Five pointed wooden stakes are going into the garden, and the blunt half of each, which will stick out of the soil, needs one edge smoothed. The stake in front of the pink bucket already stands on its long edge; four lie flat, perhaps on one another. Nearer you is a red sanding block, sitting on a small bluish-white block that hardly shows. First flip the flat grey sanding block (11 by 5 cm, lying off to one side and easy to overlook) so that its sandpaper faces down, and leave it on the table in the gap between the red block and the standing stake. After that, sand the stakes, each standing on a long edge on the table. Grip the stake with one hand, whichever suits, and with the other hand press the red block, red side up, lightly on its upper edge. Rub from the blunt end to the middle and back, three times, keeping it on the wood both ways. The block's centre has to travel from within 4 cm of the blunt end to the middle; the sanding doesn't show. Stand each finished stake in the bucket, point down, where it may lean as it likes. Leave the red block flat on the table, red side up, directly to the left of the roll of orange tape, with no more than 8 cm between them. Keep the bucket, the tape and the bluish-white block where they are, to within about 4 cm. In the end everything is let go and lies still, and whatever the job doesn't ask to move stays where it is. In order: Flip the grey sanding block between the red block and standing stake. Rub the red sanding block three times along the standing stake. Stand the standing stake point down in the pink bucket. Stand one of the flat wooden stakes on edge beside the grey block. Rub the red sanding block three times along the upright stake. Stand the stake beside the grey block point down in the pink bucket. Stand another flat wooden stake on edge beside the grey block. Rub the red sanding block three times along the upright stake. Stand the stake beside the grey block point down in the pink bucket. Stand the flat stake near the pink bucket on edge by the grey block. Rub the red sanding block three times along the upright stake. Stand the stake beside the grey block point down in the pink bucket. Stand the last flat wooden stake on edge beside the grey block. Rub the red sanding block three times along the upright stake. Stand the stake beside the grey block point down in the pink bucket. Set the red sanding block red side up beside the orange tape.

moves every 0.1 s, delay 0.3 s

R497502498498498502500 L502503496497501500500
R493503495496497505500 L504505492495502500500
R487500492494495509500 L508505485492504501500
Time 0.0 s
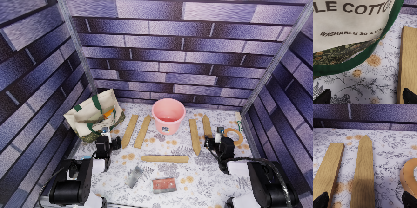C545 R591701378506540591600499493094 L431705380490546588599499512094

R482495490494493513500 L511501480491506501500
R477487488494491517500 L517498474489508502500
R473483487493489521500 L520500468486510502500
R470477487493488523500 L522501464485511502500
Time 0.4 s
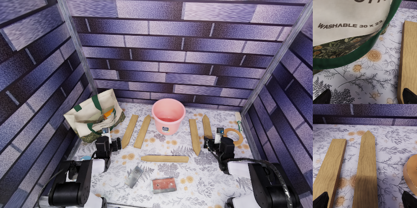C545 R589702376503544590600503495094 L431706378490550586599499512094

R469473488493487525500 L521501462484511502500
R470472487493487525500 L522500462484512502495
R469472486493486525500 L522499463484512503495
R469472485494486525500 L522497466485512503495
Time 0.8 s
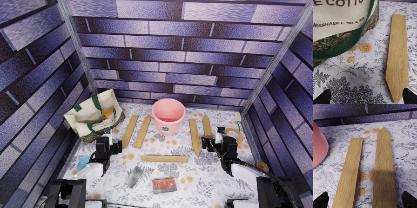C545 R582696372485547587598522505094 L436702370496556583600502503094

R469471486494486525500 L521495468487511503500
R469471486495486525500 L520496468487511502500
R470469487495486525500 L520498467487510502500
R470468487496486525500 L520499467488510502500
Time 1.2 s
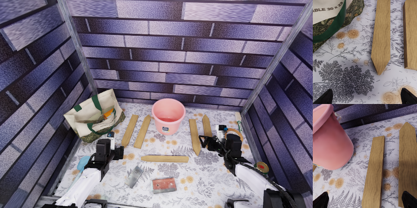C545 R574689369465545582589544514094 L442700360503565576600504492088

R471467487496486525500 L520499467488510502500
R471466487497486525500 L518499467488510503495
R472464487499486524500 L517498469489509503495
R472462488500486524500 L517500469489509502500
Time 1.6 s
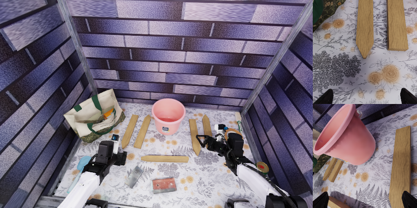C545 R565684365446539574574565520094 L449699351510573568598505481088

R472463487501486524500 L516501469489508502500
R470466485501485524500 L516504469490507502500
R470470483500484524500 L517504470490507502500
R471474482499485524500 L515506470490506502495
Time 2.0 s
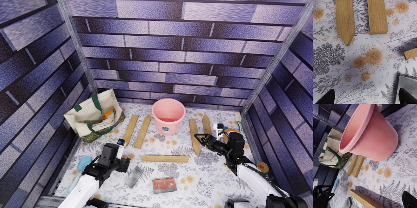C545 R558677362431527567554581524094 L456699341516580558595504468084

R473474482499485524500 L514507472490506502495
R481477486501489517500 L507503481494503502500
R484478488502490515500 L506503483495502502500
R485480488503491514500 L506503484495502502500
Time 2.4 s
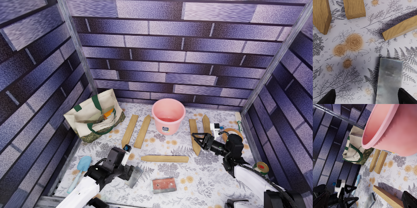C545 R550671358418511557531591527094 L462702332521586547590502457080

R485486488501491513500 L508503483495503502500
R489489490501494509500 L503502489496501501500
R492487492502495507500 L501502491496500502500
R492490493502495506500 L501502492497500502500
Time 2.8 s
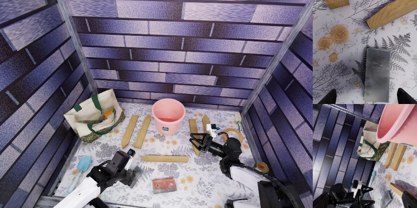C545 R545668355413498549513595527094 L466704326523588541587500451079

R492495494501495506500 L503502491497501502500
R492499494500496505500 L503501491497501502500
R493499494500497504500 L501501493498501502500
R494500495500497503500 L500501494
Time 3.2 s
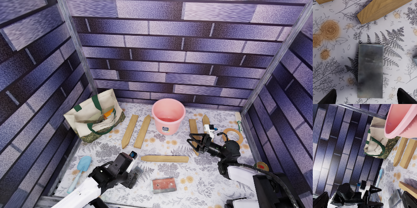C545 R542666354411492545505596526094 L468705323524590538586499448079

R494502496499497502500 L499500495499501502500
R496502498 L498500496
R497500497 L497500498
R498499498 L497500498
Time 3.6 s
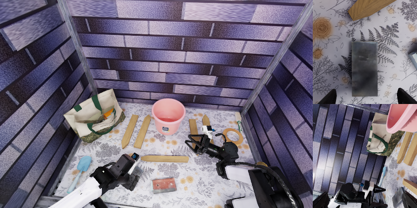C545 R541667353410490543501597524094 L470706321524590535584499446079

R498499498 L497500498
R498500498 L497499498
R498500498 L497499499
R498500498 L498498499
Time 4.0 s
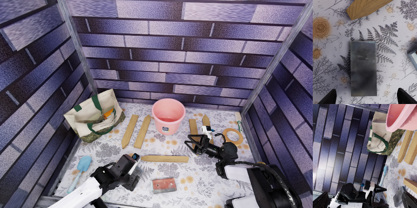C545 R540667353410490542500597523094 L470706321524591535584499446079

R499500499 L499498500
L500497501
L500497502
L501498501
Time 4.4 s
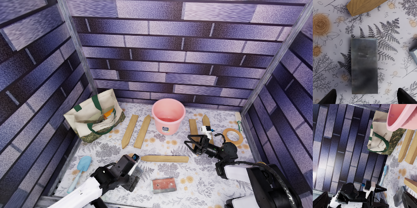C545 R540667352410489541499597524094 L469706320522591534584500446079

hold
hold
hold
L501502503501499499500
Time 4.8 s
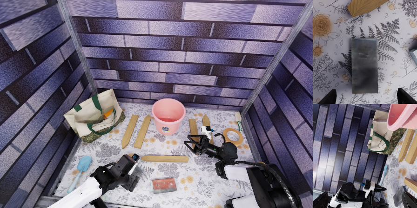C545 R540667352409489541499597524094 L469706320522591534584500446079

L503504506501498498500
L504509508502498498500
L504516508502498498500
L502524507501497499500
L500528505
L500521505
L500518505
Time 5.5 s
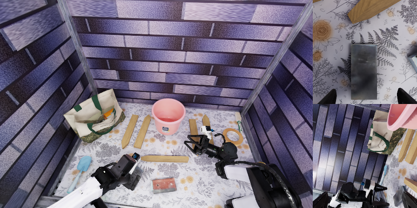C545 R540667352409489541499597524094 L470707322524590537585499447079

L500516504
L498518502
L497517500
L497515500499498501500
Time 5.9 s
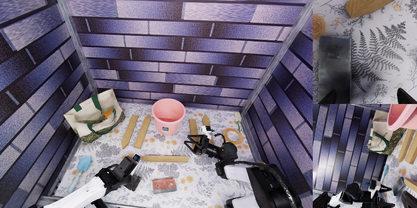C545 R540667352409489541499597524094 L471713323523590537585499448079

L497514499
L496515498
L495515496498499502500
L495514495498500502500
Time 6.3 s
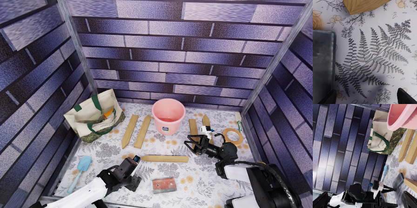C545 R540667352409489541499597524094 L471716323523590537586499448079

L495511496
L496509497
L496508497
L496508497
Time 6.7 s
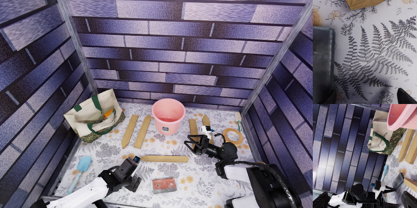C545 R540667352409489541499597524094 L470718323522590536586499449079

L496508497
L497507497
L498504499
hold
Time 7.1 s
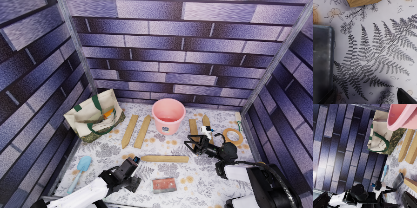C545 R540667352409489541499597524094 L470719322522591536586499449079

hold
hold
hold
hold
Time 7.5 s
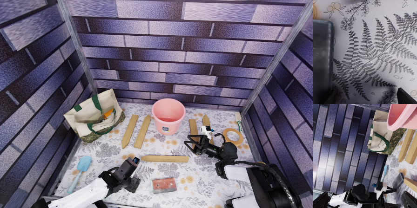C545 R540667352409489541499597524094 L469720322521591536586500449079

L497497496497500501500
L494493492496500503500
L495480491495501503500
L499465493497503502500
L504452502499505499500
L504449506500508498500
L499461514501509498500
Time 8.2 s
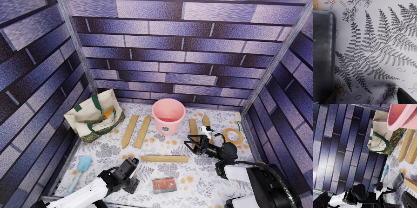C545 R540667352409489541499597524094 L467718321519593533586501449079

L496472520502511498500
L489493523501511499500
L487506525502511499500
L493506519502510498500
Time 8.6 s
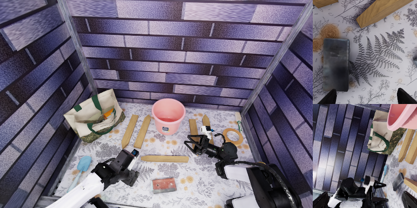C545 R540667352409489541499597524094 L468703326522590536584501446079

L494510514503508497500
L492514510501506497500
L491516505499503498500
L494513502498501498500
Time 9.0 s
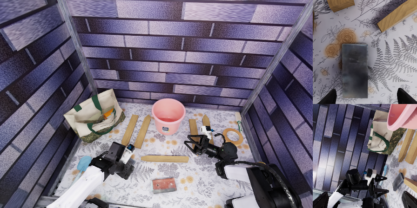C545 R540667352409489541499597524094 L461706334522591535583502444079

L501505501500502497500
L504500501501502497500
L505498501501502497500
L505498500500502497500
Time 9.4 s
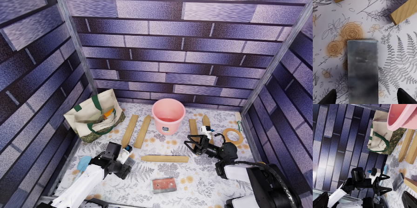C545 R540667352409489541499597524094 L457711335522592533582501443079

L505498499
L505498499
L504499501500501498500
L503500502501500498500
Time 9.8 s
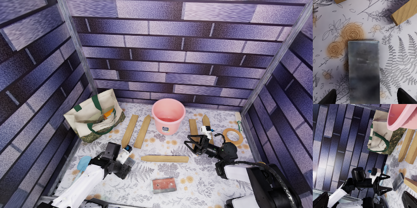C545 R540667352409489541499597524094 L457711335522592533582501443079

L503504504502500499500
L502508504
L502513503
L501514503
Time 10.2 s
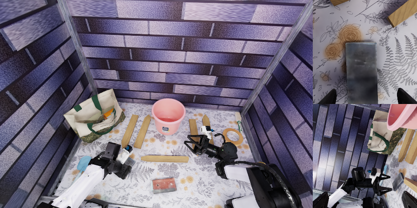C545 R540667352409489541499597524094 L458711335524591533581500442079

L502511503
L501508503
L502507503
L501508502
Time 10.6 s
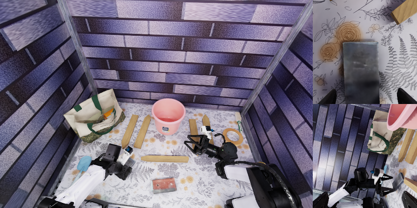C545 R540667352409489541499597524094 L458716335524591533581499442079

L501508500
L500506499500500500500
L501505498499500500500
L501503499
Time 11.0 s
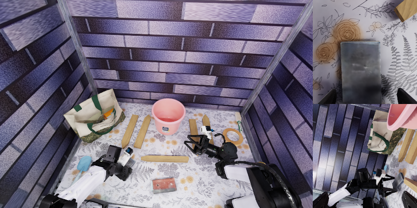C545 R540667352409489541499597524094 L458718336525591534581500442079

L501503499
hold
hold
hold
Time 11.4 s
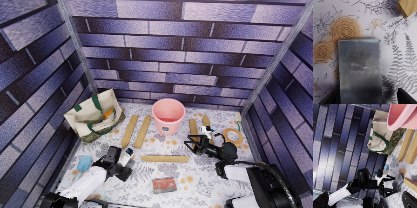C545 R540667352409489541499597524094 L458720335525591533581499442079

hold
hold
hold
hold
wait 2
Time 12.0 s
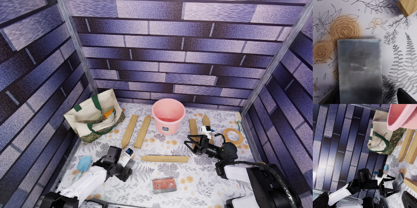C545 R540667352409489541499597524094 L458720335524591533581499442079

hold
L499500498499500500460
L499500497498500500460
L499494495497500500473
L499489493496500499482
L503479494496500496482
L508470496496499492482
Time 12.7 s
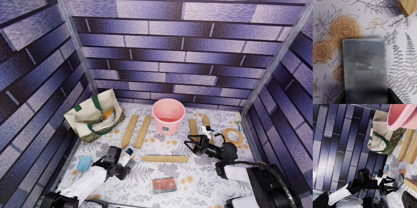C545 R540667352409489541499597524094 L458720335524591533581499442051

L516460503498497487490
L523454508499495482490
L531454510499494477490
L537455510498493474490
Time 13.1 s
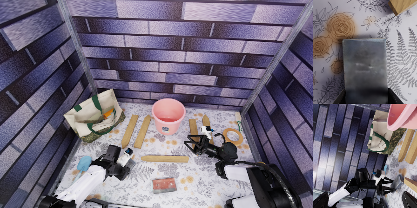C545 R540667352409489541499597524094 L459716333527592529581494442051

L542457509498494472490
L544456510498494471490
L546456512499494471490
L546453515501494470490
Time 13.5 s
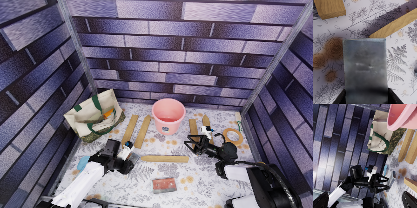C545 R540667352409489541499597524094 L467705336543586529582477448051

L546452517502494470490
L546451518502494469490
L546451518503494468490
L546452517503494468490
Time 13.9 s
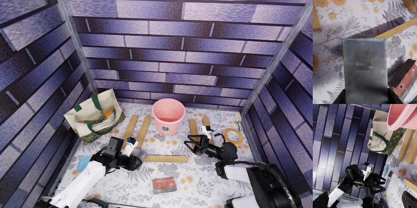C545 R540667352409489541499597524094 L479697337561574528577454455051

L544455515502494468490
L543456514502494468490
L542455515503494468490
L542453515504494467490
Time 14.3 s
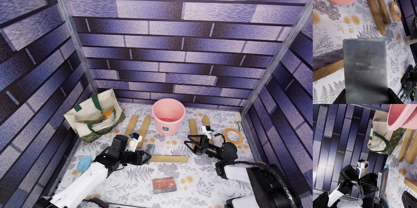C545 R540667352409489541499597524094 L492687340577556531564434461051

L540452515504494467490
L538451516505493466490
L536452516505492466490
L534452515505491466490
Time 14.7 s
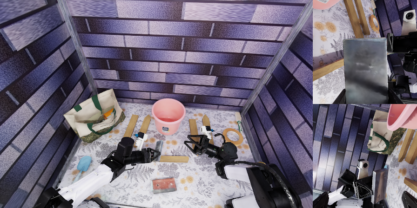C545 R540667352409489541499597524094 L505682340588537532546417468051

L531455513505491468490
L526457512505492470490
L518459511506492475490
L513463510506493479490
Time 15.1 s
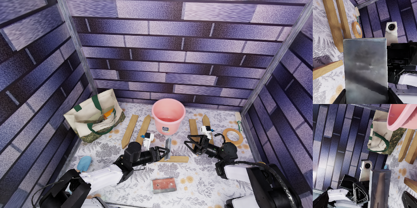C545 R540667352409489541499597524094 L518678341593517534526407475051

L510466508506494482490
L510470507506495485490
L509473507505496487490
L508473507505497489490
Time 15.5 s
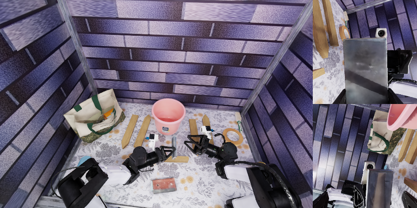C545 R540667352409489541499597524094 L525676342593503537512403478051

L508474507506497491490
L508477506506497492490
L507479505506498493490
L505480505505498493490
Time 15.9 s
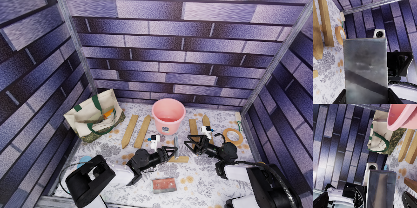C545 R540667352409489541499597524094 L528676342592499539507402480051

L503478506506497493490
L502476506506497493490
L502476506506498494490
L502477506506498494490
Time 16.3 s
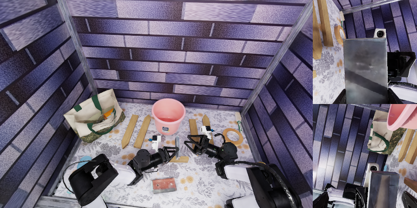C545 R540667352409489541499597524094 L529677342592498538506402481051

L502479505506498494490
L500486503504498496490
L500494501
hold
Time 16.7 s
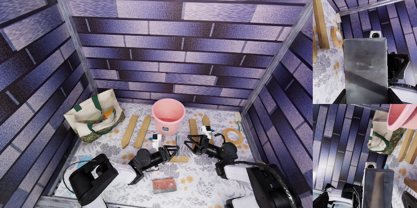C545 R540667352409489541499597524094 L530673343592494539503402478051

hold
hold
hold
R498500501500501500500
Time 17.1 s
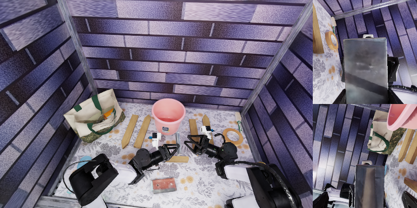C545 R540667352409489541499597524094 L530671344591490541500403476051

R495501502500502500500
R490501503
R485502503501503500500
R482502503501503500492
R482501504501503500492
R485499505501503500495
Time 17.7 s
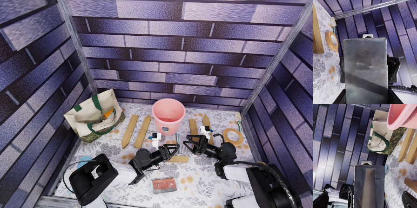C545 R538668352409490541500597524094 L530671344591490541500403476051

R488498506
R490496506
R490494505502501501500
R491493504
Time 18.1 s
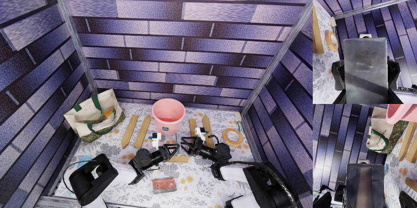C545 R532670351409491541500597523086 L530671344591490541500403476051

R491493504
R491493503
R493493503502500501500
R495492503
